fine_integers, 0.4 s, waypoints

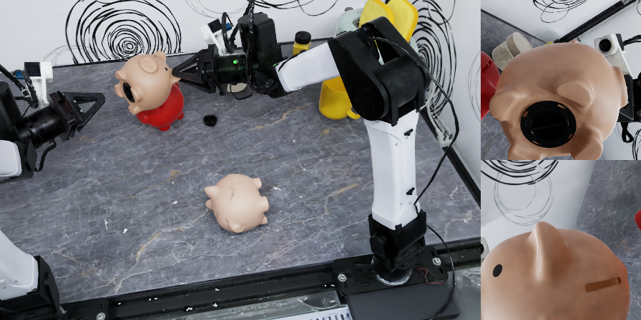R 417 27 199, 28 94 -20, 31 -29 -91, 19. L 360 191 204, 59 -81 -8, -41 -38 83, 9. Camera -322 25 780, 64 -11 -76, -17 -99 0
41671,2723,19911,-17952,-836,-4922,1903,36036,19134,20392,17389,335,9166,921

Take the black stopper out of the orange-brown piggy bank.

41666,3532,21321,-17524,-1291,-5116,0,35729,19161,20267,17304,230,9102,848
